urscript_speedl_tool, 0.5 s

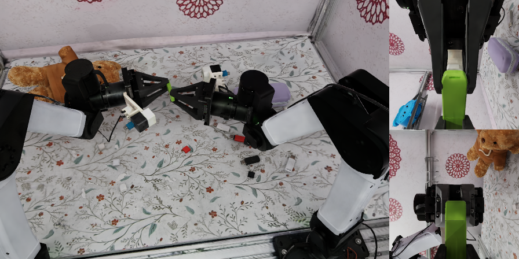R -42 502 451, -97 0 24, 0 100 1, 18. L -76 502 488, 96 0 28, 0 100 0, 17. Camera 691, 0 82 58, 100 0 0

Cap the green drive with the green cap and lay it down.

speedl(in_tool([-0.004, 0.000, -0.006, 0.00, 0.01, 0.00]), a=5) # right
rq_move(255) # right
speedl(in_tool([0.003, 0.000, 0.001, 0.00, -0.03, 0.00]), a=5) # left
rq_move(152) # left
